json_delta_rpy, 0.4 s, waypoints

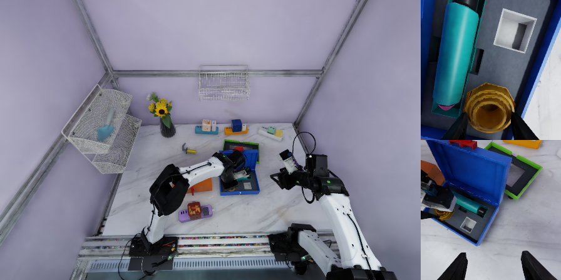R 241 -246 192, 58 41 -70, 51 -86 -7, 60. L 257 -47 63, 7 -23 -97, -96 -27 -1, 47. Camera -128 63 874, 64 -1 -77, -2 -100 0

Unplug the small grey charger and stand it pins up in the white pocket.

{"right": {"position": {"x": -21.7, "y": 57.9, "z": -19.2}, "rotation": {"roll": -0.1, "pitch": -1.2, "yaw": 14.1}, "grip": 0.62}, "left": {"position": {"x": -25.1, "y": 34.3, "z": 55.9}, "rotation": {"roll": -4.5, "pitch": 9.1, "yaw": 3.7}, "grip": 0.31}}
